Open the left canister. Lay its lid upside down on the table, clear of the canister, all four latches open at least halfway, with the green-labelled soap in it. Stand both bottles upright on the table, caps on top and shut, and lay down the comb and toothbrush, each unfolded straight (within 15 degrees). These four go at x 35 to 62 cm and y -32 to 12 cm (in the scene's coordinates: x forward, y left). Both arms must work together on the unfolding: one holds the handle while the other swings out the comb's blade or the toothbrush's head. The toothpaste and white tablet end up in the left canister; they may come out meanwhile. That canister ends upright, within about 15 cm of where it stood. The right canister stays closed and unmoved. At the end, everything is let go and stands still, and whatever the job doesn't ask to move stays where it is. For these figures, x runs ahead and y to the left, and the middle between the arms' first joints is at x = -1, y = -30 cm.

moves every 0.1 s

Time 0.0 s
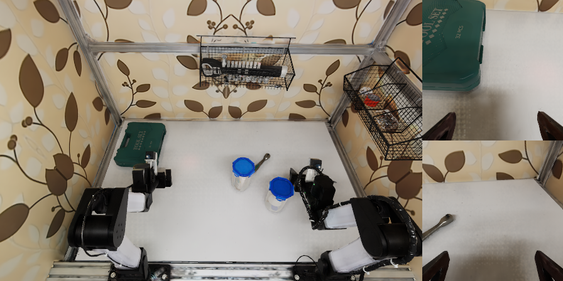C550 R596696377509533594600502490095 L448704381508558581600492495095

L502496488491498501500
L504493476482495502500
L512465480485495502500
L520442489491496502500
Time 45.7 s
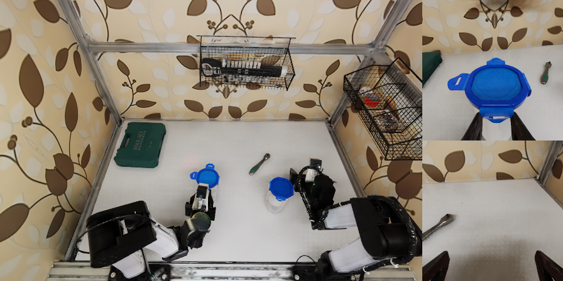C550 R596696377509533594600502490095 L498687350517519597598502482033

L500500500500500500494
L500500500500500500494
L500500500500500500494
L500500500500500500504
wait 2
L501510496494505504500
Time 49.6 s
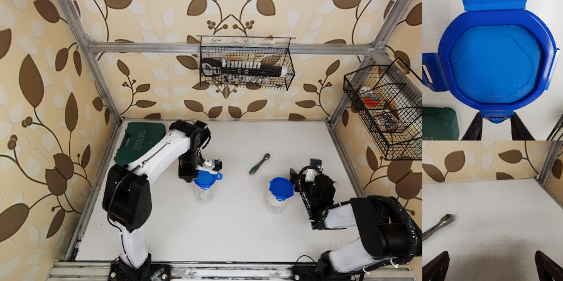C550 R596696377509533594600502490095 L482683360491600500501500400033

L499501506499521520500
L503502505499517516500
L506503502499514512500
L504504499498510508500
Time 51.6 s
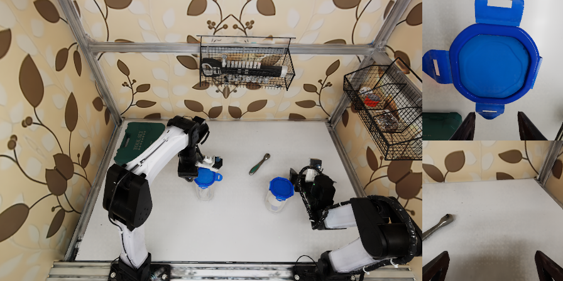C550 R596696377509533594600502490095 L483680361502600499500499400050

L508488497505476473500
L510489499506475473500
L510489499507475473500
L510489500508475474500
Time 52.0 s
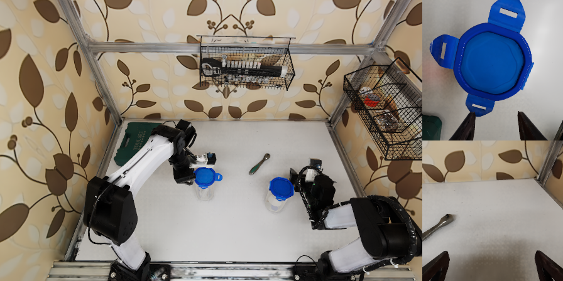C550 R596696377509533594600502490095 L483680357521598505522500403050

L510488501510474474500
L510488502511474474500
L510487503512474474500
L510485507514474474500
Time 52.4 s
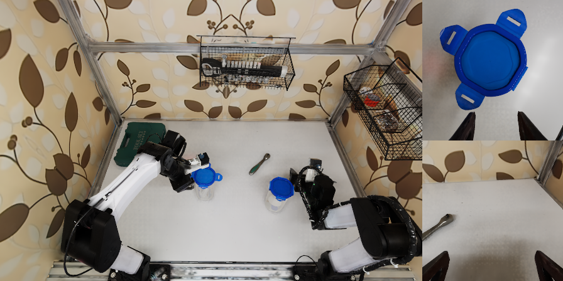C550 R596696377509533594600502490095 L483681354534593516542500409050

L510483509516473475500
L508485509517473476500
L508486509519472476500
L506487510520471478500
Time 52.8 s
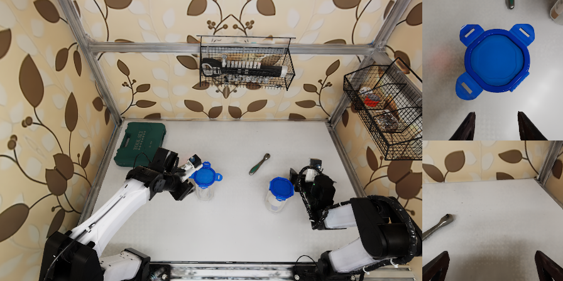C550 R596696377509533594600502490095 L483682351543582538565501424050

L506486511522471478500
L505482514524470479500
L503480515526469478500
L504476515527469478500
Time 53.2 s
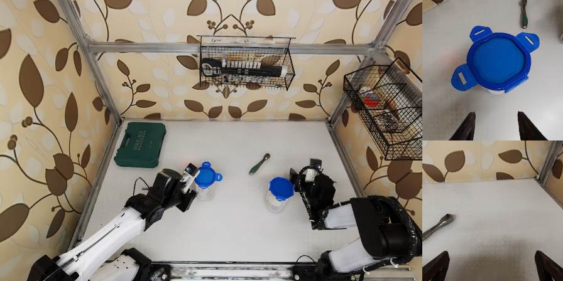C550 R596696377509533594600502490095 L486684348542569560580503441050

L503473515529469476500
L504469514529469475500
L503467512530469473500
L503466510529470473500
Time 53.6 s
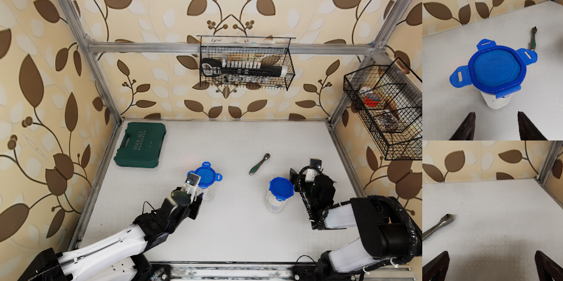C550 R596696377509533594600502490095 L489685347536552578590504456050

L502467507528470473500
L506464506527474473500
L509461504527477472500
L506484502520483483500
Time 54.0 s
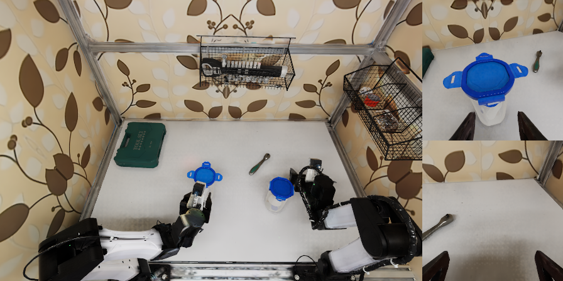C550 R596696377509533594600502490095 L497685346526528592596503473050

L501510498512488495500
L494508499508491497500
L492496501507493494500
L493481503507494489500
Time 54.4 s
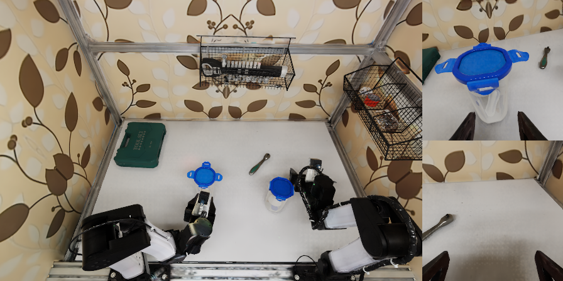C550 R596696377509533594600502490095 L497691346519525595597508478050

L494481503506496489500
L495487501504497492500
L495490501503497494500
L495492501502498495500
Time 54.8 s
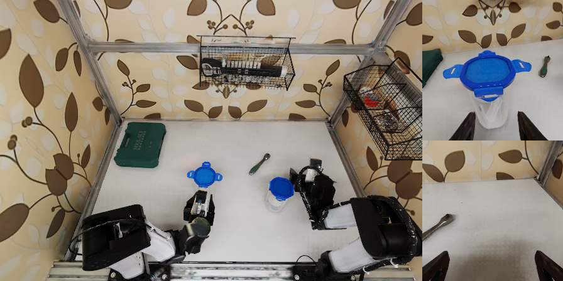C550 R596696377509533594600502490095 L496688346518521596598504481050

L497493500501499496500
L498495500501499497500
L500497500
hold
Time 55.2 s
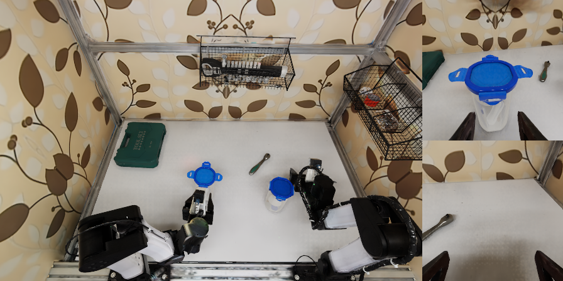C550 R596696377509533594600502490095 L496686346517519597598501482050

hold
L501502500
L501502500
L501502500
L501502500
L501502500
hold
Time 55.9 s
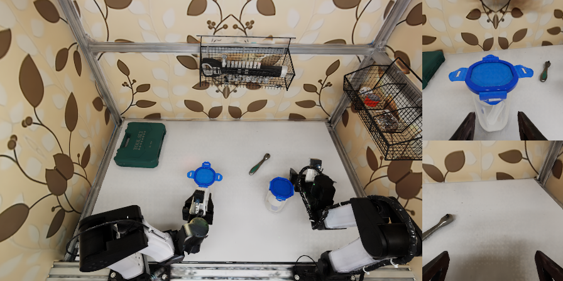C550 R596696377509533594600502490095 L496687346517519597598501483050

hold
hold
hold
hold
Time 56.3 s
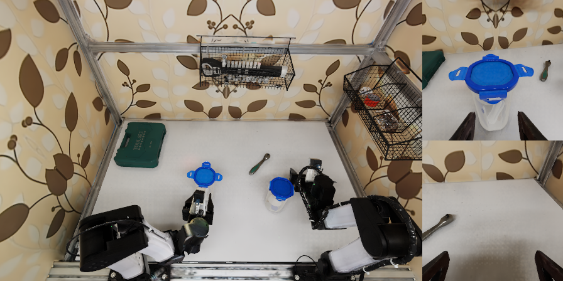C550 R596696377509533594600502490095 L495687346517519597598502483050

hold
L501499505503498499500
L500499509505496499500
L499497512507494498500
L499489511508494496500
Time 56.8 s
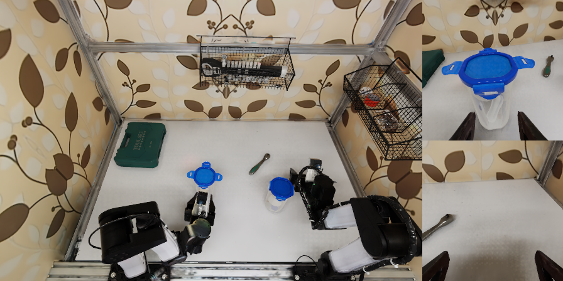C550 R596696377509533594600502490095 L497691347515519597598505483050

L497483512507494494500
L496483513506495495500
L495487513504495496500
L495492511503496498500
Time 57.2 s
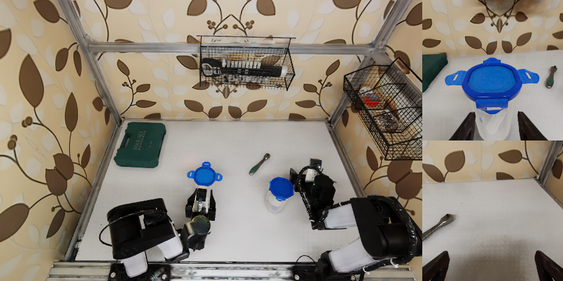C550 R596696377509533594600502490095 L496688350513514598599502487050

L497495508502498499500
L497496505
L498495504
L499496503
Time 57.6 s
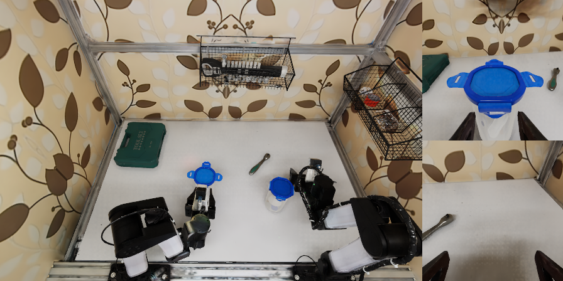C550 R596696377509533594600502490095 L496688351511513599599501489050

L499496503501499500494
L499496503501499500494
L499496503501500500488
L499497502501500500488
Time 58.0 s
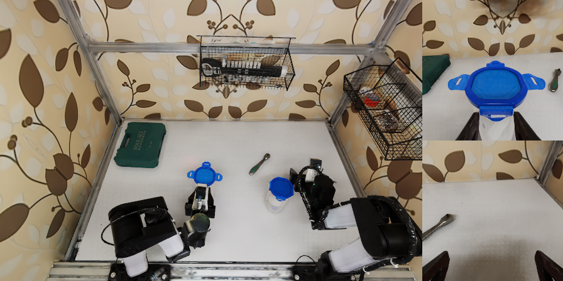C550 R596696377509533594600502490095 L496687352510513599599502490041

L499498501501500500488
L500499500500500500488
L500500499500500500488
L500500499500500500488
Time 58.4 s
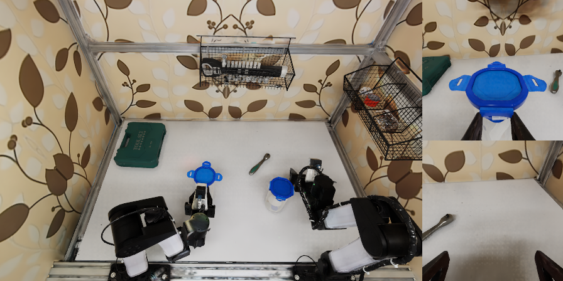C550 R596696377509533594600502490095 L495686352510512599599502490033

L500500499500500500494
L500500499500500500494
L500500499500500500494
L500500499500500500504
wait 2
L494514496493499505500
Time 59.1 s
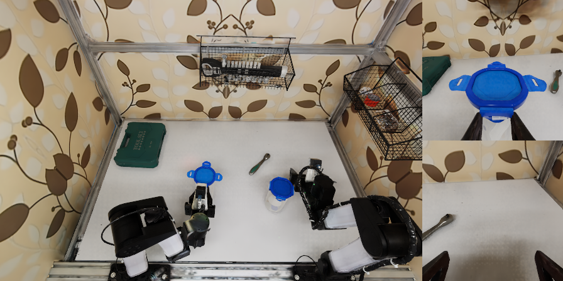C550 R596696377509533594600502490095 L495687352510512599599502490033

L488528493486497510500
L482541489479495516500
L477555487475493522500
L479546486472492518500
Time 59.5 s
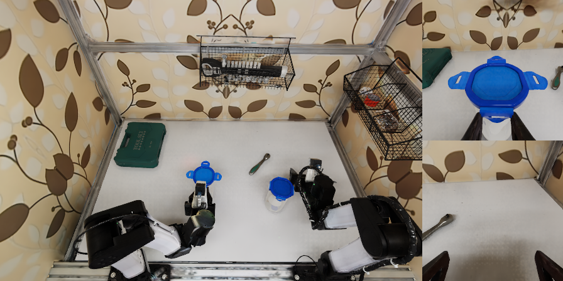C550 R596696377509533594600502490095 L495687352507522597600499493033

L480536484470492515500
L481530481466492513500
L484525479463492511500
L486522479460492510500
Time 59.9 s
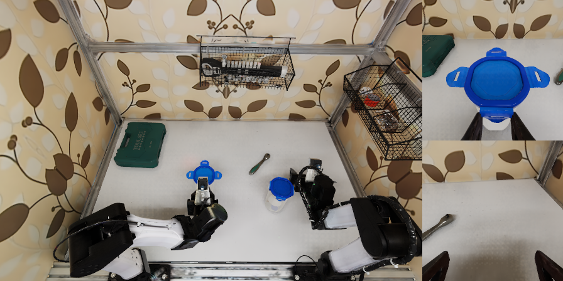C550 R596696377509533594600502490095 L496687351500537593600500500033

L489519478458491508500
L490517477457491505500
L489516476458490504500
L487518476461490504500
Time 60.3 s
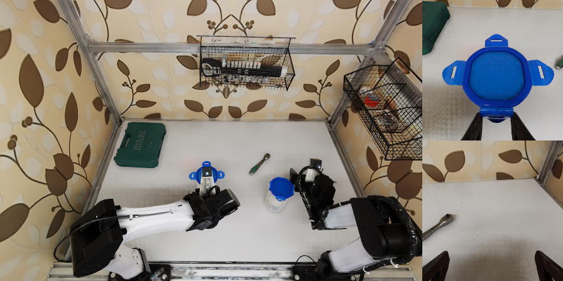C550 R596696377509533594600502490095 L499686349496565576600500506033

L487517477463490504500
L489513479465490503500
L493509481467490501500
L493505483468490500500
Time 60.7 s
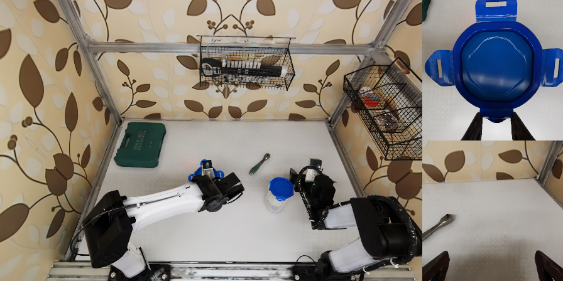C550 R596696377509533594600502490095 L500687347493585552599500514033

L493503483469490500500
L494502484469490499500
L496502483469491498500
L497502483469491497500
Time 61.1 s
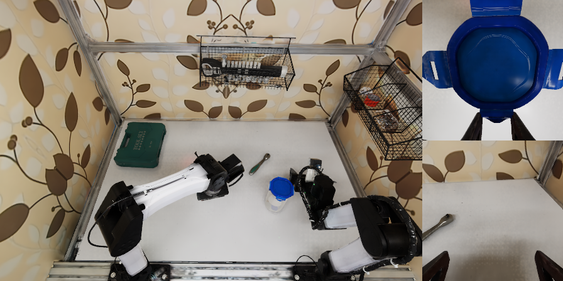C550 R596696377509533594600502490095 L502685346494596529597499523033

L498500483469491497500
L498499484469491496500
L498498484469491495500
L498498488471491495500
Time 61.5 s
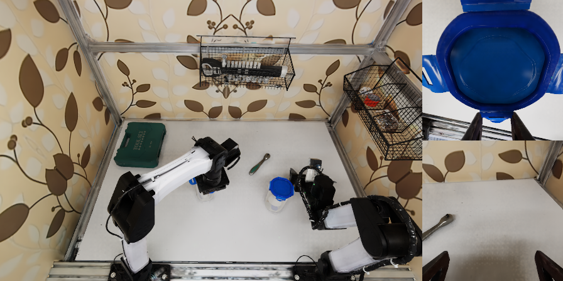C550 R596696377509533594600502490095 L503684347501600504595498532033

L498498492473491495500
L497500497479493497500
L497501501484494498500
L497502498489497499518
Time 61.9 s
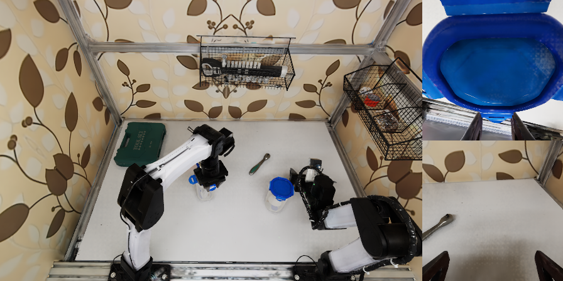C550 R596696377509533594600502490095 L504683349507599488591498540036

L496502496492499501518
L495502494494499502512
L494502493494500503500
L493502494494499503500
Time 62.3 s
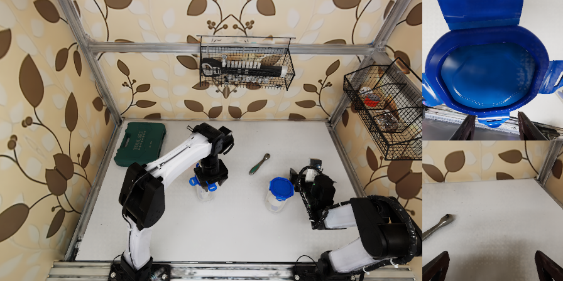C550 R596696377509533594600502490095 L505683349509599487591498541050

L493502494495499503500
L493502494495499503500
L494501494496500503500
L494500493496500503500
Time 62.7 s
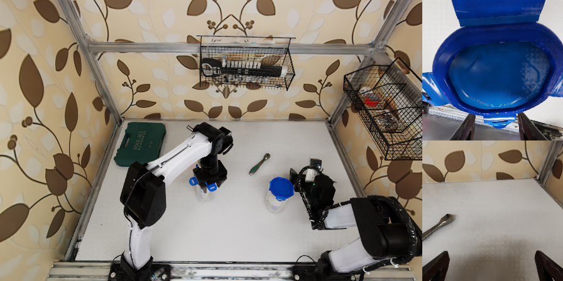C550 R596696377509533594600502490095 L503683348507598483591501541050

L493500491496500503500
L491493492497503504505
L489487493498506504505
L493476506505515502512
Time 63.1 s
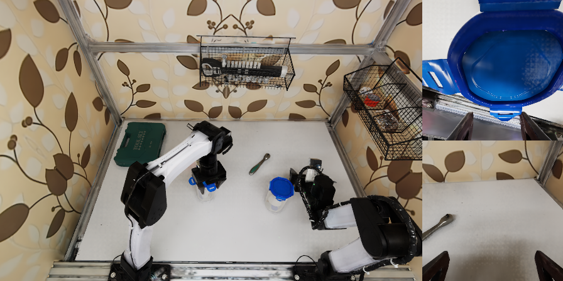C550 R596696377509533594600502490095 L502682346504598480592505539054

L496470517512522500510
L495468524518531500514
L491471523520536501509
L491479525523539503514
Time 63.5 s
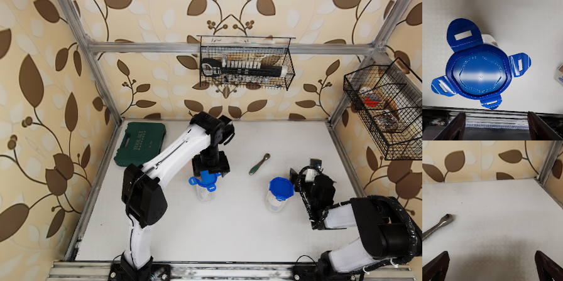C550 R596696377509533594600502490095 L503673354506600495599495511074

L495481531527541501510
L494488529527537499514
L491497525526533499510
L485508514518524501509
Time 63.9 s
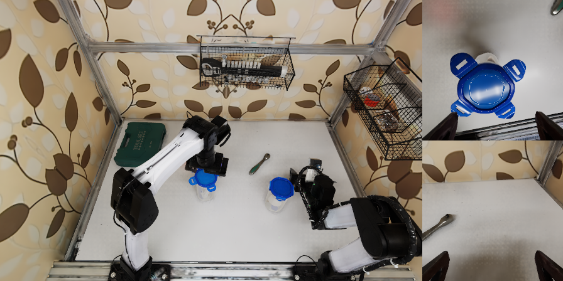C550 R596696377509533594600502490095 L500672358506600508598496479090

L485515507512517502505
L492508508510510501500
L498500509509505499500
L502492511510503498500
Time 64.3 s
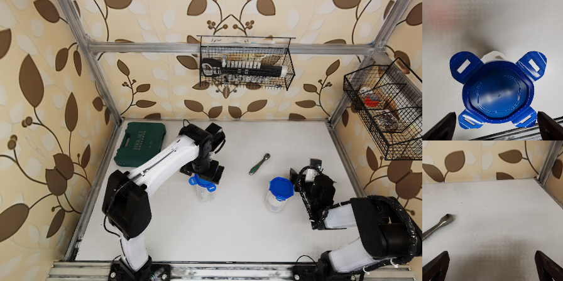C550 R596696377509533594600502490095 L496679357504599510594500465094

L502490510509501498500
L500491508508500498500
L500491507507500498500
L500492505506500498500
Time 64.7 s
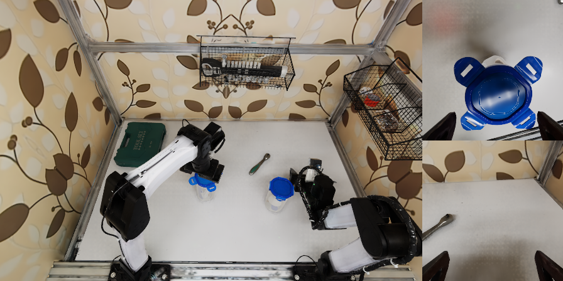C550 R596696377509533594600502490095 L496677358505599514594500465094

L501495504504500499500
L500499502
L500502501
L500502500
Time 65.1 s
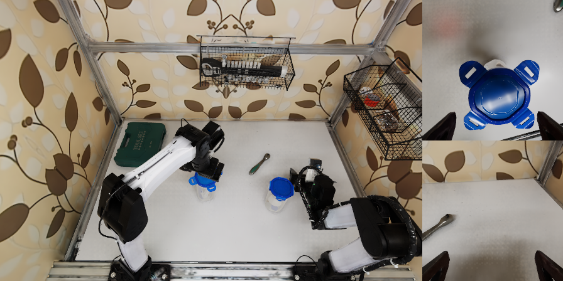C550 R596696377509533594600502490095 L496676359506598517594500465094

hold
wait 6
L503505502502499503500
L506508504505499506500
L506514505505499507500
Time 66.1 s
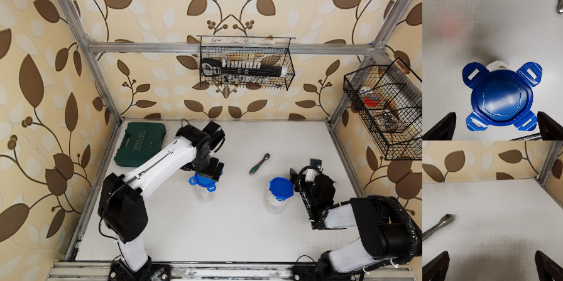C550 R596696377509533594600502490095 L495676360504598519594503465094

L507519505503499505500
L504518504501498504500
L502515504501498502500
L503512504
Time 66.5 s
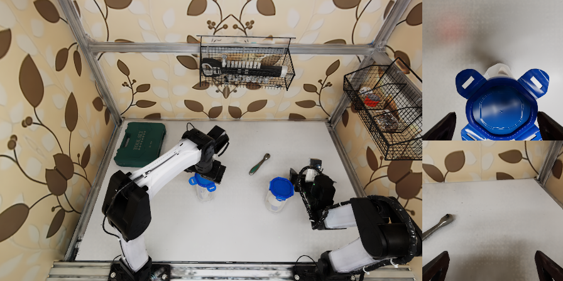C550 R596696377509533594600502490095 L496681361500598521593508465094

L502513503
L502512503
L501513502
L500515501
